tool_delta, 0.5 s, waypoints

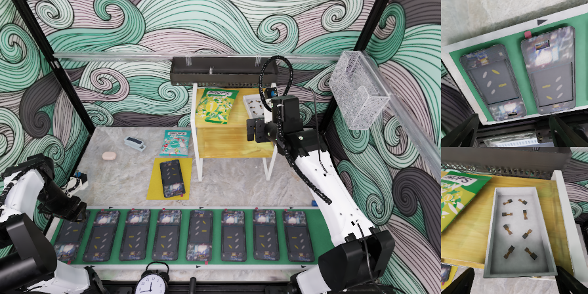R 137 541 556, -15 54 83, 98 1 18, 92. L -476 755 347, 1 100 -1, 97 -1 -26, 77. Camera 887, 0 76 65, 100 -1 0

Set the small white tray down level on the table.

R505502506501502499500 L500500500500500500499
